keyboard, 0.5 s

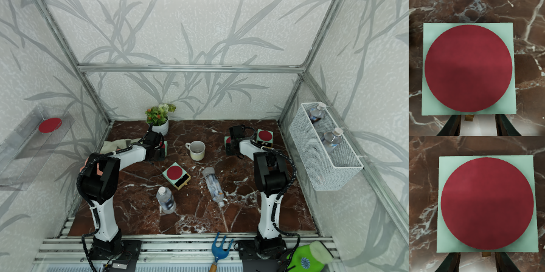R 170 867 600, -1 89 46, 100 0 2, 41. L -251 866 561, -1 89 46, 100 -1 3, 40. Camera 896, 1 77 63, 100 -1 0

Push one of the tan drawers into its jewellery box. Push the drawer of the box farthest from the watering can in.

R> x1 L> a1
